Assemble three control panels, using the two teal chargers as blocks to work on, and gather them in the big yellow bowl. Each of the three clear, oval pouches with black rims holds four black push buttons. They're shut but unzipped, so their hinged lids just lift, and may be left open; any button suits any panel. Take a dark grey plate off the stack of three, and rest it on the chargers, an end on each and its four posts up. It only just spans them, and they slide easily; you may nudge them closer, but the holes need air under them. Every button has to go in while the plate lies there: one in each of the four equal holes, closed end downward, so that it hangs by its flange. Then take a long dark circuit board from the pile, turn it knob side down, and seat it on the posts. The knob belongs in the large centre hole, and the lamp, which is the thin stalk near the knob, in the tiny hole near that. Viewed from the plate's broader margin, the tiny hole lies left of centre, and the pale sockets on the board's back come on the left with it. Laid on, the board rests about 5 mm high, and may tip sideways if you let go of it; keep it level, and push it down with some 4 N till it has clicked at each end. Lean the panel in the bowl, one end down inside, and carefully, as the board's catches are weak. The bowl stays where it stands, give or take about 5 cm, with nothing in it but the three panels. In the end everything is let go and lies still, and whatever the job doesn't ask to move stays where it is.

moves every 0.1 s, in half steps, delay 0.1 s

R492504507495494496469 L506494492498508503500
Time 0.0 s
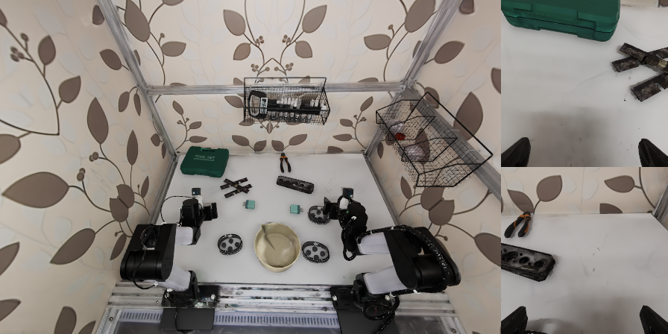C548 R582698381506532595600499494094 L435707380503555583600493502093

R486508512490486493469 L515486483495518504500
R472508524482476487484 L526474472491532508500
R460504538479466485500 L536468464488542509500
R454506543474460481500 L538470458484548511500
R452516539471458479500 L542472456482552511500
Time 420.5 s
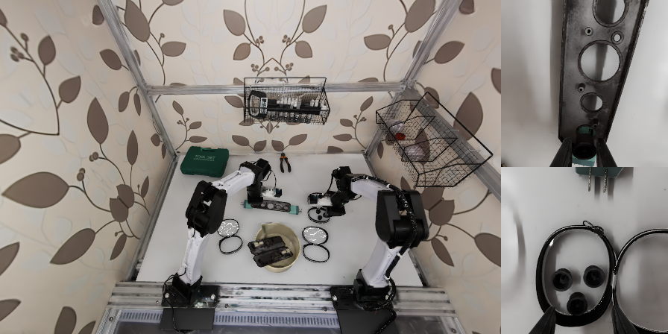C548 R572716372474596508506493600043 L495710385506599509497509400020

R500500500500500500488
R500500500500500500492
hold
hold
hold
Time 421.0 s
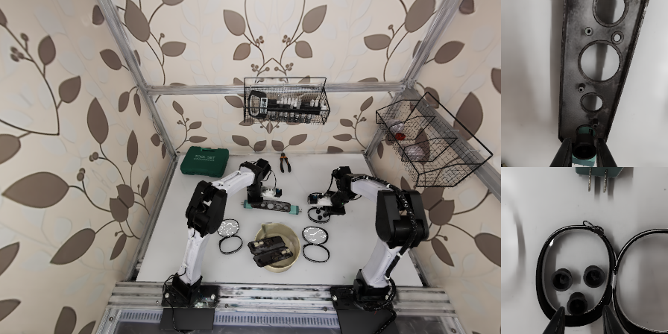C548 R572716372474596508506493600029 L495710385506599509497509400020

hold
R500508497497500500500
R499514494
R499520492493500500500
R497524490492500501500
R497528490490500500500
R497532488489500502500
R497532488490500500500
R497526490490500500500
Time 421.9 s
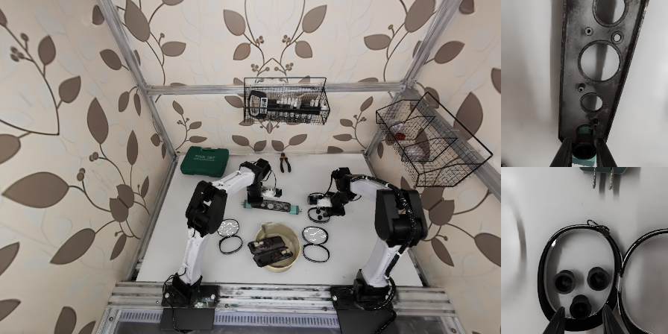C548 R572718371474596506506495600029 L495710385506599509497509400020

R498522493493500500500
R499520494493500500500
R498518496
R498518496
R500514497
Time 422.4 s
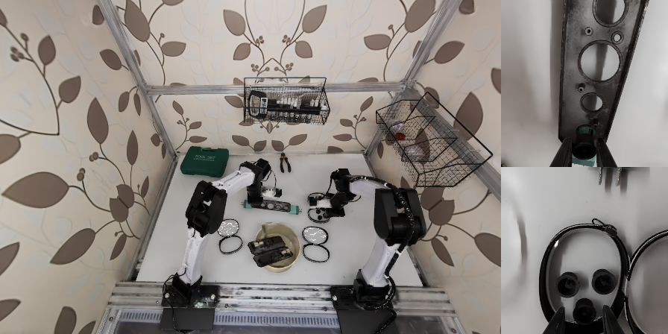C548 R572719370474597504506497600029 L495710385506599509497509400020

R500506500
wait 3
L497506500500500503500
L494512501
L494512501499498504500
L494510498
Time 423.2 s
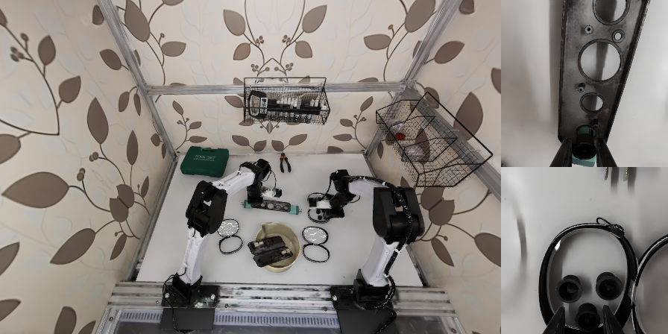C548 R572720370474597502506499600029 L495711385505599509497509400020

L497510498
L497506498
L497506498
L497506498
L497506498
L497506498
L497506498
L498506496
L498506496
L498506496
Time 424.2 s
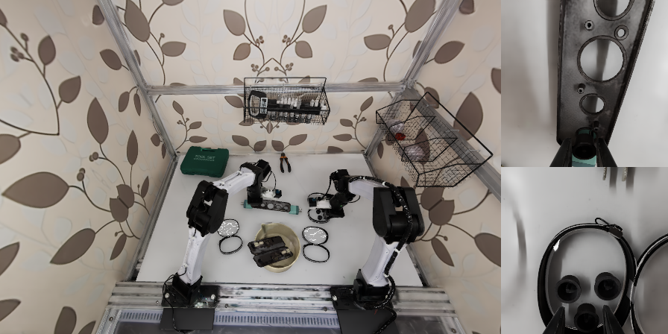C548 R572720370474597502506499600029 L494712385504600509497509400020

hold
hold
hold
hold
R500500500502500501495 L500500500499500502514
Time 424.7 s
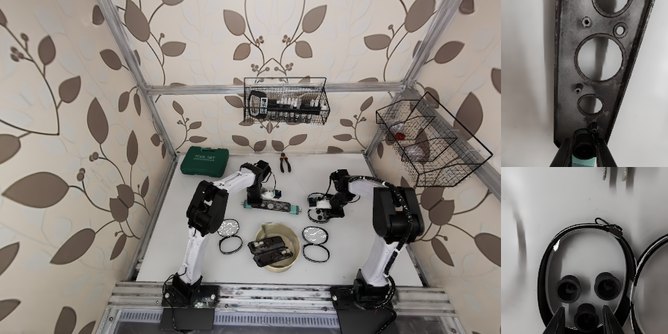C548 R572720370474597502506499600029 L494713384504600509498509400020

R500500500502500501495 L500500500499500502508
R500500500500500500494
R498500499500500500494
R498500499500500500494 L503496502
R500500500500500500494 L503494502
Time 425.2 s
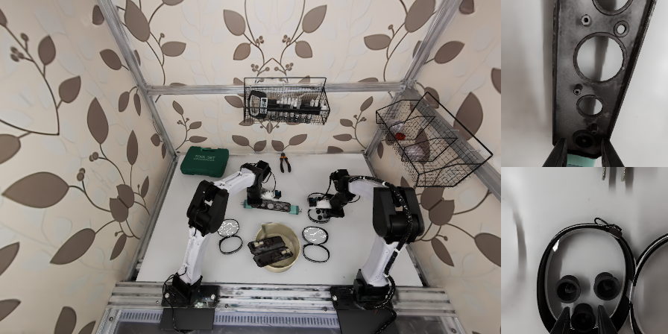C548 R572720370474597503506499600020 L494713384503600508498508400028

R500500500500500500495 L503494502
R500500500500500500495 L502496501
R500478507509500502507 L497466500505498494500
R499456514516502502500 L493436500511496488500
R476426519517504500500 L467414483512486477500
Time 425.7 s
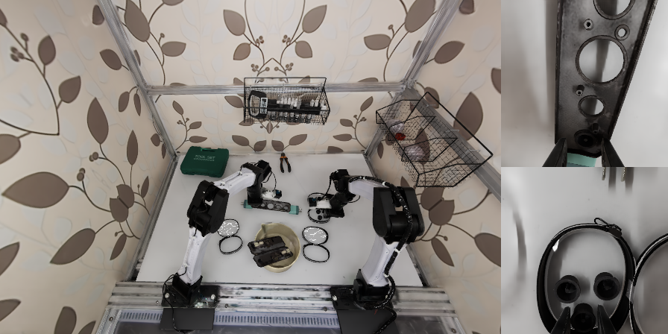C548 R572720370474597503506498600020 L494712385503600509498509400028

R453402523517506500500 L445394467513474465500
R429418522509508502500 L436404463512470459500
R415444517503512502500 L441426472511468458500
R418472507496514502500 L455454477508472462500
R419486502493516500500 L461468472507476463500
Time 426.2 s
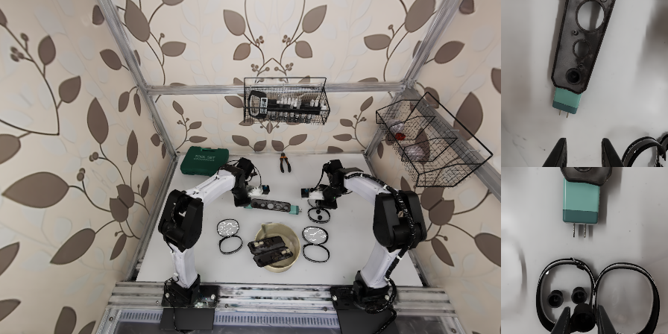C548 R560707375473596513507489599020 L482699377516598515515512402028

R418490509493518500500 L460466470507476463500
R419496512493518500500 L460456473510476463500
R419496512493518500500 L461452476511476461500
R419496512493518500500 L459454475511476461500
R419494512493516500500 L460460470510478463500
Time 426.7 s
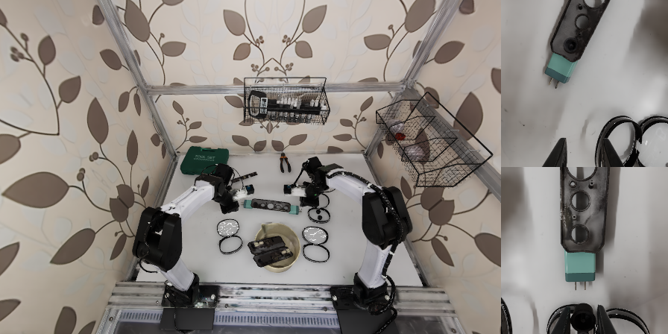C548 R543705377473596511513492599020 L471695369530594520534509406028

R417496511494516501500 L458460469509478464500
R417496511494516498500 L459460468509478464500
R420496511494516498500 L459462468509480464500
R418496514494516498500 L464466468509482467500
R417498511494516498500 L467470471508484469500
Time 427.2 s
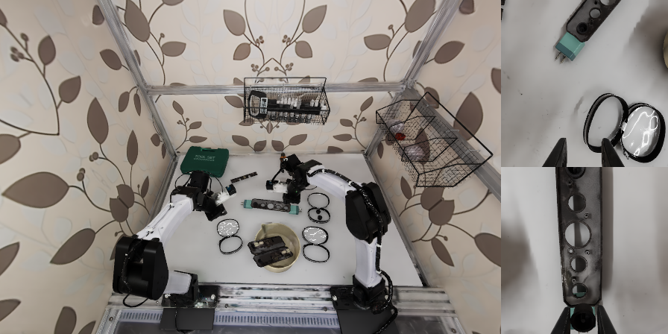C548 R525704380474596511519494598020 L460690362541587528551504414028

R420498511494516498500 L470474470507484470500
R420504508496514499500 L484482478504490478500
R427508508496514499500 L499490484503498485500
R436512510496514499500 L509494492503502490500
R447512508496512499500 L508496493503502492500
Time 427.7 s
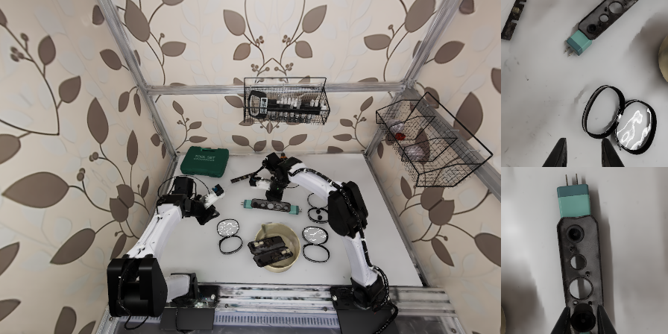C548 R507703383473596511525496597020 L454687359547582534560499420028

R466522505496508499500 L506498495503502492500
R482528501497506498500 L506498495503502492500
R489532502 L506498495503502492500
R489530502 L502496497504502495500
R486528502 L502492501505500496500
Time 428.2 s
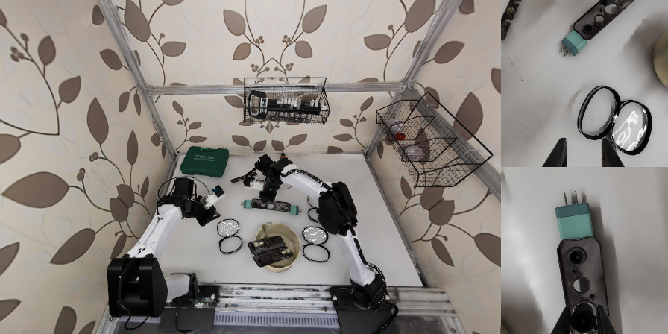C548 R502707383475596509529499596020 L455687358549581532559497419028

R486528502 L500492503506500499500
R488530503 L500496503
R489534502
R492532501
R493526500
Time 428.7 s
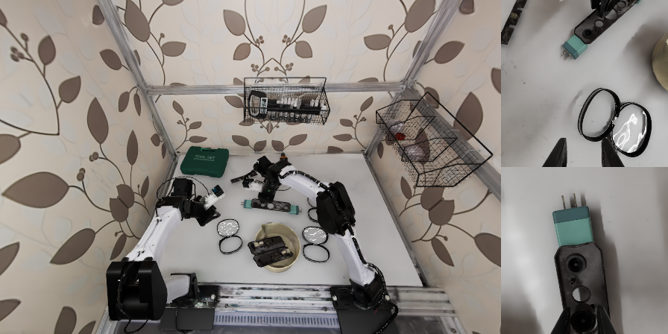C548 R501710384474596509529499596020 L455686358550580535559498419028

R493520500
R493516500
R494516498
R494516498
R496516499
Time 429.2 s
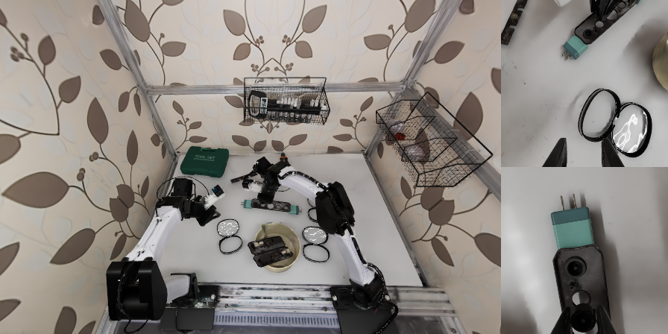C548 R501710384474596510529498596020 L455686358550580535559498419028

R498512499
R500506500
hold
hold
hold
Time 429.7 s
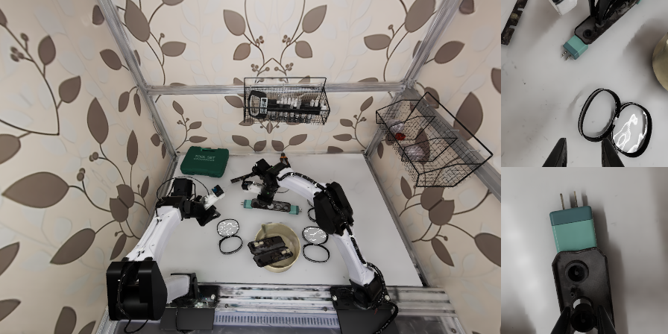C548 R500713383475596509529498596020 L455686358550580535559499419028

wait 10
R501502498
R505506496497500498500
R505508496
R504506498
R504508498
R504510498
R504510498
R504510498
R504508498
R504508498
R504508498
R504508498
R502508497
R503506500
R503504500
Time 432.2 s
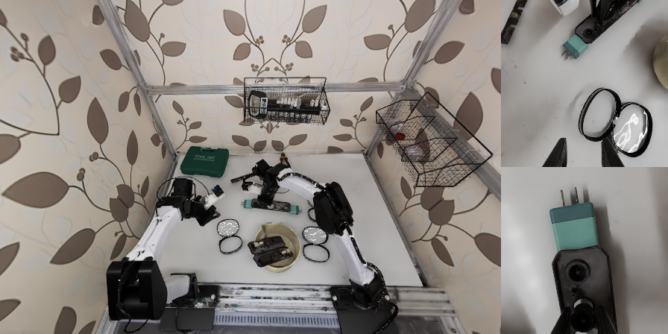C548 R501714383476597509529499596020 L455686358549580535559499419028

hold
hold
hold
R499498502500500500514
R499498502500500500514
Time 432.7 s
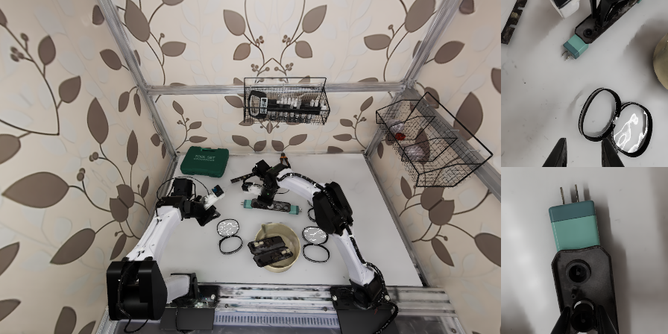C548 R501714383476597508529499596022 L455686358549580535559499419028

R499498502500500500509
R499498502
R496496502
R498496503
R502466507505504504500
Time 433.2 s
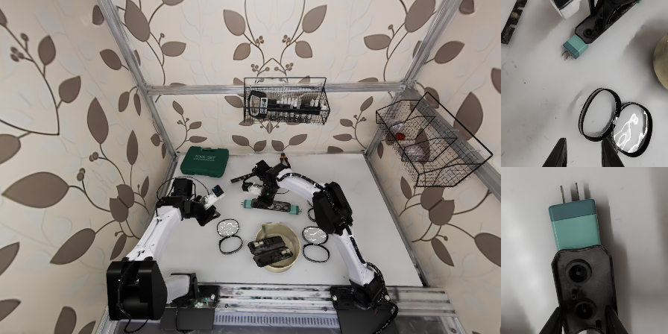C548 R501715383476597508529499596033 L455686358549580535559499419028

R507436508510506507500
R531420505513522509500
R552404504516536512500
R574416505518548513500
R577438514519554514500
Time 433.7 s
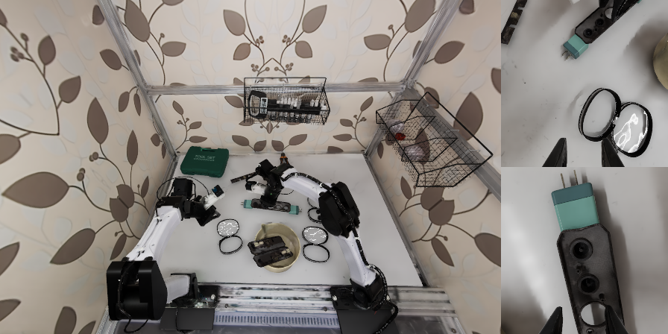C548 R506709380477597510538499593033 L455686358549580535559499419028

R577468514518556513500
R575484513516558512500
R574484515518558513500
R574476517521558513500
R575470520522558514500
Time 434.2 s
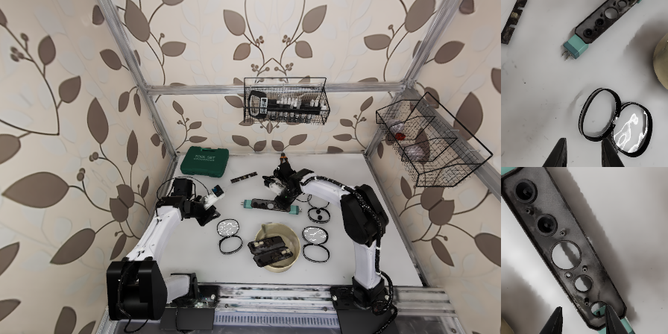C548 R525709378481596522569497573033 L455686358549580535559499419028

R575470520522558514500
R577474517522558514500
R578478515522558511500
R579480514522558511500
R578478515522558511500
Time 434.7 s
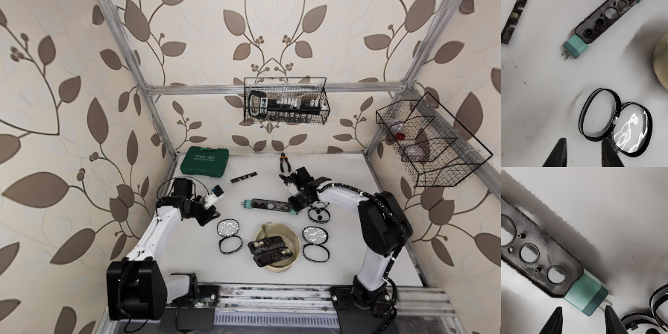C548 R539710378486594532588497548033 L455686358549580535559499419028

R581480515523558509500
R582480513523558509500
R578484513523556509500
R572488513521550508500
R558488516520544507500
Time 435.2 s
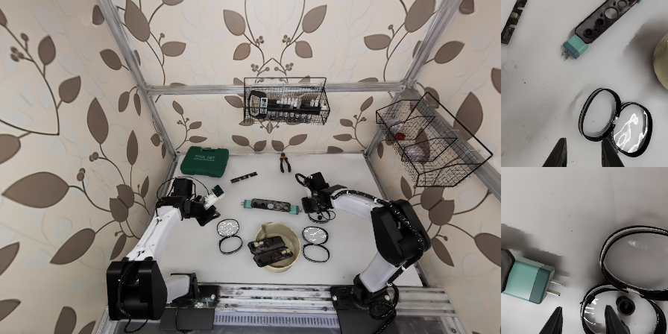C548 R556712377497592540599498513033 L455686358549580535559499419028

R544492515518534506500
R533494512519526504500
R529496511518520503500
R525492513516516502500
R521488515516514502500
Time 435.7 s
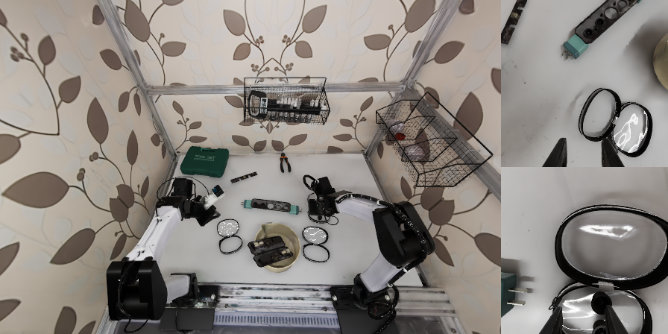C548 R562716376501591542600499499033 L455686358549580535559499419028

R519488514516514502500
R520494510513514502500
R521496508512514501500
R519492511513512499500
R514490511511508498500
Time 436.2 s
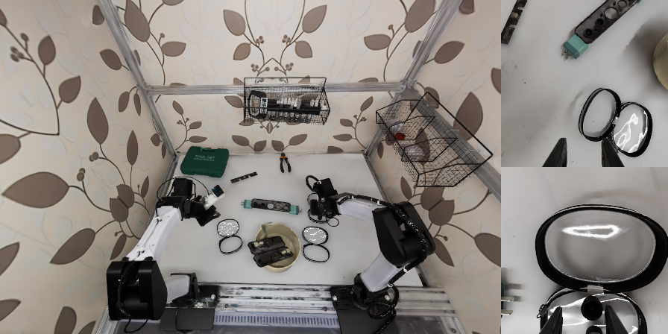C548 R564717377502590544600500493033 L455686358549580535559499419028

R511488508510506500500
R511488508510506500500
R510488507510506500500
R510488507510504500500
R508488506508504499500
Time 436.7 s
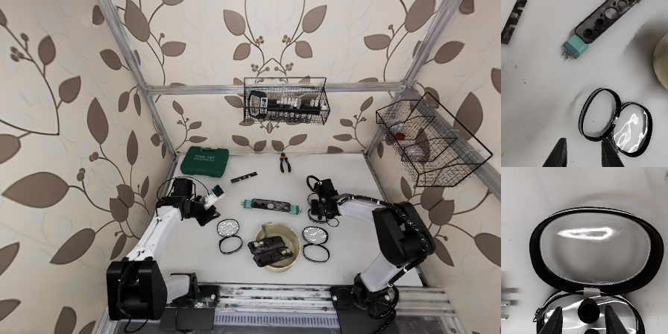C548 R565717377503589545600501492033 L455686358549580535559499419028

R504486508508502499500
R502486507506502499500
R500494503
hold
hold
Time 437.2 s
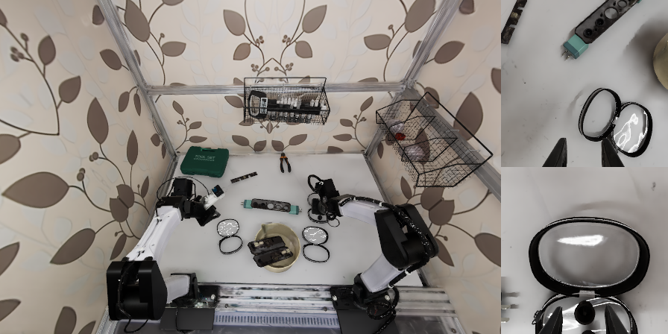C548 R566715378505588548599500490033 L455686358549580535559499419028

hold
R498508496497498500500
R498514493496498499500
R497520490493498500500
R498526489491498498500
R498530489490498497500
R498536486487498498500
R498534486490498497500
R498526489491498498500
R500520490493500500500
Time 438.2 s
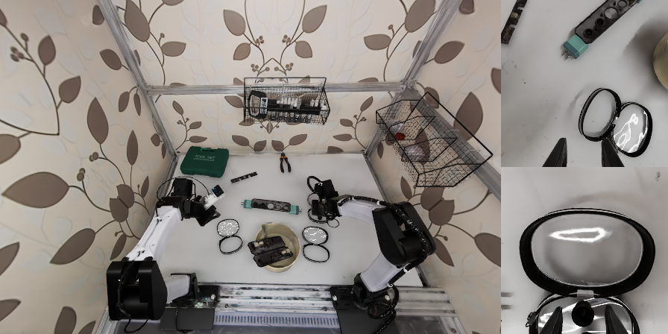C548 R566718377505589546599499490033 L455686358549580535559498419028

R499518492493500500500
R499518492493500500500
R498518493493498500500
R499516494494498498500
R498510496
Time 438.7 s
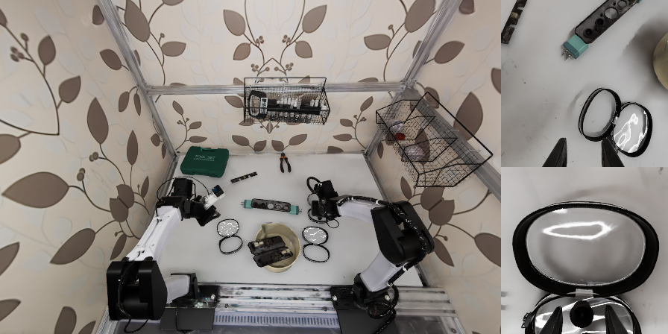C548 R567719377506590544599499490033 L455686358549580535559498419028

R497504498
hold
hold
R498500499500498500495
R498500499500500500495
R498500499500500500494
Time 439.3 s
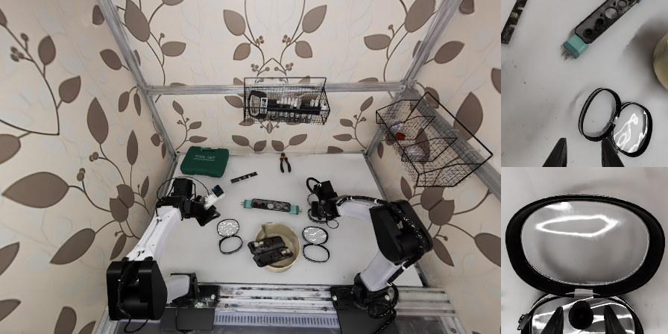C548 R567720376506590543599498490029 L455686358549580535559498419028

R498500499500500500494
R500500500500500500494
R500500500500500500494
R500500500500500500494
R500500500500500500494
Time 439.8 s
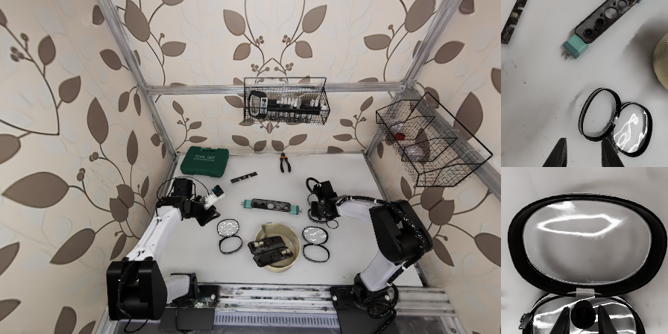C548 R566720376506590543599498490020 L455686358549580535559498419028

R500500500500500500494
R500500500500500500495
R500500500500500500507
R500472500504498501500
R498444499509496504500
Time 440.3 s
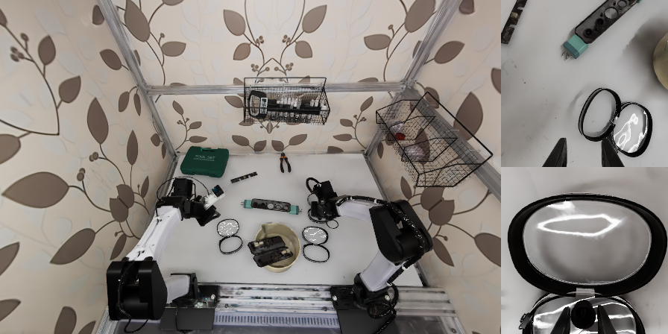C548 R566720376506590543599498490020 L455686358549580535559498419028

R479424502510480503500
R457410508510464503500
R439426512508452503500
R432444512504444501500
R434464506503442500500
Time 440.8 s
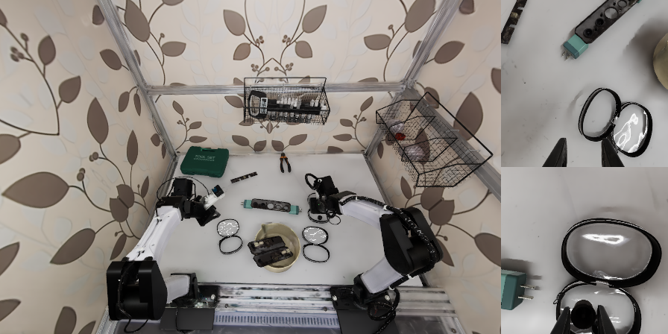C548 R560709377497588547600499508020 L455686358549580535559498419028

R432472507503440500500
R431476509502440501500
R428482509502440501500
R428484509502438501500
R428484507502438501500
